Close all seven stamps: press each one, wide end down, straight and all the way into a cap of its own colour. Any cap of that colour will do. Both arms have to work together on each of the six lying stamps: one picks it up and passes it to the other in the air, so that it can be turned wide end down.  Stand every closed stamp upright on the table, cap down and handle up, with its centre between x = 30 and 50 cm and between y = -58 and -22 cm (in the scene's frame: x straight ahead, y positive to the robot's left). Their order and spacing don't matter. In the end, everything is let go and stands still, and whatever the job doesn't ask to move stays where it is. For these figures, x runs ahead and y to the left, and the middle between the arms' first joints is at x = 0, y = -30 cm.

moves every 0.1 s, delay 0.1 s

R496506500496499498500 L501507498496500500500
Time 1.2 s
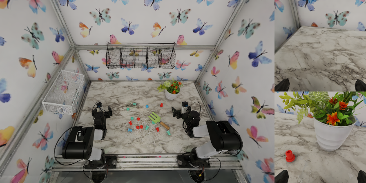C551 R584698375476523594596496526093 L435697370479525594598500522094

R491513500493499497500 L501514496491501500500
R477510503492495495460 L502516494488502499500
R465502508494491494460 L503513493487502499500
R466497511496491494467 L503507496489502498500
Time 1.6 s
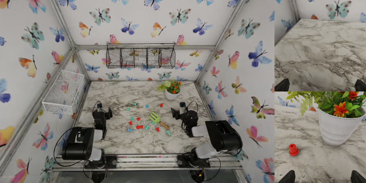C551 R580702375473530592595495530065 L436701368479534592598502521094

R465496510495491494488 L504503497489503498500
R464499509494490493494 L504503497488503498500
R458500509493488492500 L504503496487503498500
R469501507494491493500 L503502497490502498500
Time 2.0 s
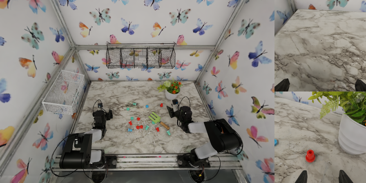C551 R565700378463536586590491542042 L437703366482545587598503519094

R469505507493491493500 L502501496489502498500
R466509507491490493500 L502499496489502498500
R458508509491488492500 L502494497489502497500
R466505507493490494500 L501493499492502498500
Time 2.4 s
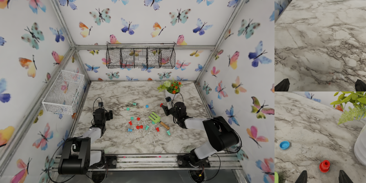C551 R556700381458543580585489551042 L438704365484554583599504517094

R468506507494490493500 L501495497491502498500
R466508507493490493500 L501497495490502498500
R457507509493487493500 L502494496490502497500
R464504507494489494500 L501492497493502498500
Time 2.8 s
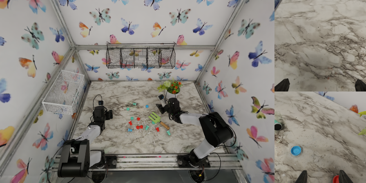C551 R543701384452550572578487561042 L438703364486563576599504515094

R466506506493489494500 L502493496492502498500
R464509505492488493500 L502495495490502498500
R456510506491486493500 L503493496489503498500
R466510502493488494500 L502493497492502498500
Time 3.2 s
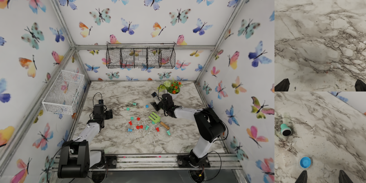C551 R531701388448557564571486569042 L439702363489570571599503513094

R466512500491487493500 L502498495490503498500
R465514500489485492500 L502502493487503498500
R463513503489485492500 L502500495487503498500
R460514499488481491500 L502499495485504498500
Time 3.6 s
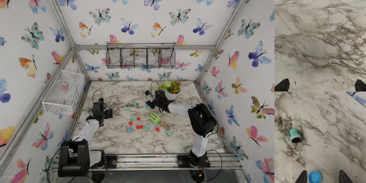C551 R522703391446563556563486577042 L439702362491576565599502511094

R462517496486480489500 L502500493483504498500
R472516494488483491500 L502501493486504498500
R475518491486482490500 L502500493486503498500
R480519488485482490500 L501500494487503498500
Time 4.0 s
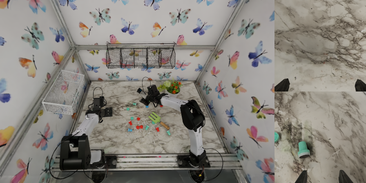C551 R511704394444571542549488586042 L440702362494584554600502509094

R480515491487483491500 L501498497489503499500
R485518483485483490500 L500497498491503499500
R489519477483483489500 L501498497492503499500
R491518477484484490500 L500498499493502499500
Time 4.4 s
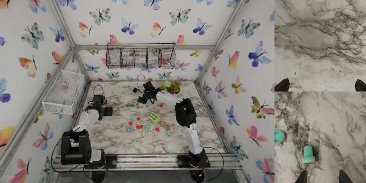C551 R504706396446580526535493593042 L440702361496589545600501507094

R494516479487488493500 L500497500495502499500
R497514482490491495500 L500497501496501499500
R495510487492493497500 L499496501
R492505493495494499500 L499496502
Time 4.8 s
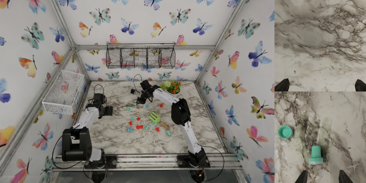C551 R503709394450585517528497596042 L441702361496591541600501506094

R491504494496495500500 L499496502
R493505493496496501500 L499496502
R494506492496496501500 L499495502
R495506492496497501500 L499495502
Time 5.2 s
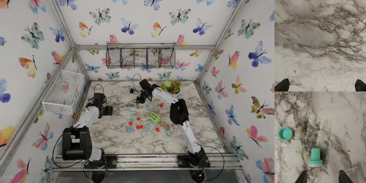C551 R502708394450585516526497597042 L441702362496591540600501506094

R495506493496497501500 L499495502
R495506493496497501500 L500497502
R495506493496497501500
R496505493496497500500
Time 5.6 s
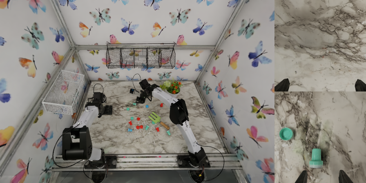C551 R501709394449585514525499597042 L440701362497591541600501506094

R497503495497498500500
R498501497
hold
hold
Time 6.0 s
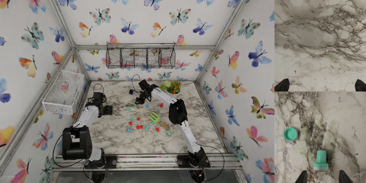C551 R500710392449585511523501597042 L441701362497592540600501505094

hold
hold
R498502506504503502500 L503499500500501498500
R494505512506505504500 L505499499499502496500
R496517507505505502500 L510498498499503493460
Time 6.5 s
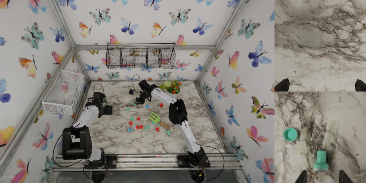C551 R500712392449585511523501597042 L441701362498592540600500505094

R498520503504505501500 L514497498498503491460
R500517501503504500500 L519495497498504488470
R501510502502504500500 L522493498498504485491
R500497507504504501500 L526491498497504482495
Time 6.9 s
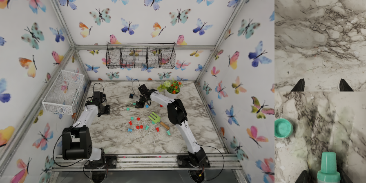C551 R500722391449586510524502597042 L445699362509591540599490501047

R501496506503503501500 L529490498497504481500
R502495505502503500500 L533489499497503480500
R503495504502503500500 L537487498497503480500
R502495503502503500500 L543486500497503479500
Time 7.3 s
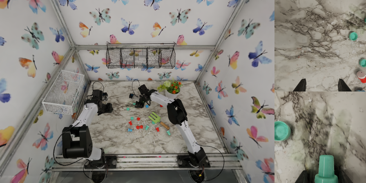C551 R500722391449585511524501597042 L452695363525589538596473498047

R502496503502503500500 L548485501497504479500
R503496503501503499500 L553486500497505479500
R503496502 L554486500498505480500
R503496502 L540489500498504484500
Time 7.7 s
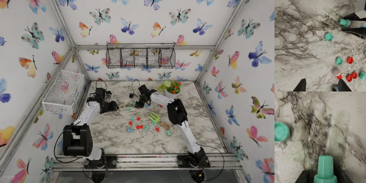C551 R500722391448585513525501597042 L466691364543584535590456495047

R503496502501501499474 L538489502499504484500
R502496501501501500474 L539489503500504483500
R501497500500500500486 L543490502500505481500
R500497499500500501492 L545490501500507479500
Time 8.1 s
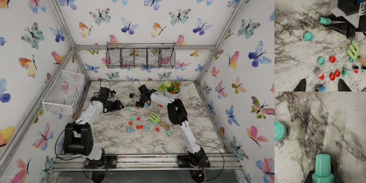C551 R500722392450585514527500596025 L475689364554578532584446492047

R500492499499500501492 L539494500499506480500
R500487498499500500492 L534498498498506481500
R498472499500499502490 L529501495497506484500
R496457501502499503490 L525502494497505486500
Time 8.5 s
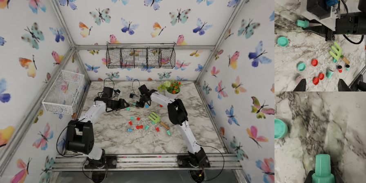C551 R501721391451586513527501596025 L486687366569566529572431488047

R495459503503499504490 L518502494497504490500
R495458497504499510490 L514503494497503492500
R497463489504499514490 L512505494497503494500
R496468477504498520490 L510506493497503495500
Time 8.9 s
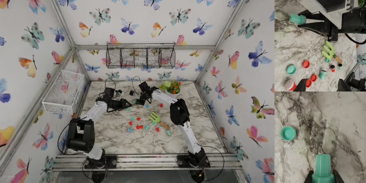C551 R501711390449585515527499596025 L489686366574562527567427487047

R491467473507498527490 L509507492497502496500
R487467472509498531490 L507506492498502497500
R484464473511498533490 L506506493498502498500
R481465485511498528490 L506504494499502498500
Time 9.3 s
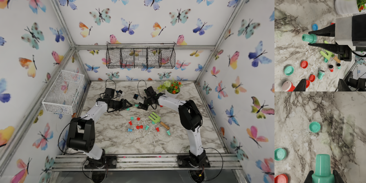C551 R505707376433573516528504596025 L490687365575561526565425487047

R480466486512497529490 L506504494499502498500
R480469486512497529490 L505504494
R484476483510496525490 L503502496
R485475486510496525490
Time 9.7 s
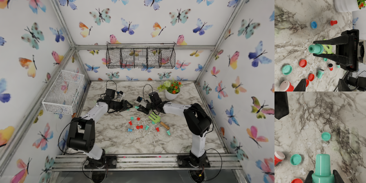C551 R504704370422558521528503596025 L491688364576560524564424487047

R485473491511497525490
R487474490510497524490
R487475493509497521490
R488474495510497520490
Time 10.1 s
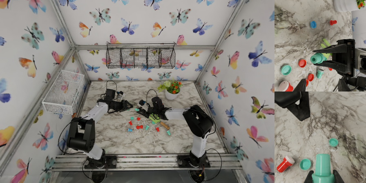C551 R503703365412542523527504596025 L491688364577560524563424487047

R489475495510497521490
R491480492509496521490
R491484493508496518490
R492491493506496515490
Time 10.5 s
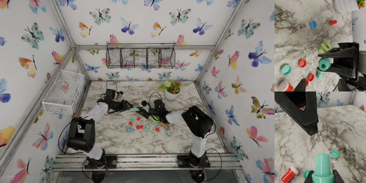C551 R502697363407525525527502596025 L491688364577560524563424487047

R494497493505497513490
R495499494504497510490
R495501495503497507490
R495500497502497505490
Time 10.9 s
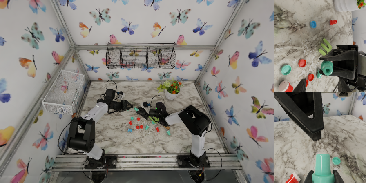C551 R502696362405516526526502596025 L491688364577560524563424487047

R495501497502497503490
R496505496501497502490
R496506496501497501490
R497506497
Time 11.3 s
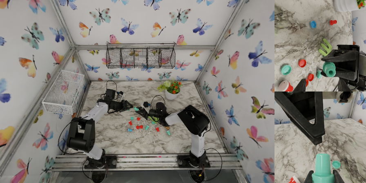C551 R501695362404513525525501597025 L491688364577560524563424487047

R498503498
hold
hold
hold
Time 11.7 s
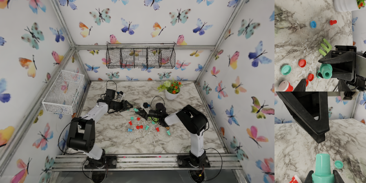C551 R501696361404513523523501597025 L491688364577560524563424487047

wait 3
L501500500
L501499500499499500500
L503496500
L504494501
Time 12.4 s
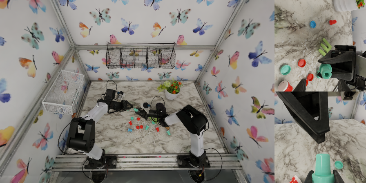C551 R501696361404513523523501597025 L492688364577559524563424487047

L508495505502498500500
L511496510504496500500
L517506506504497500500
L520516500502498500500
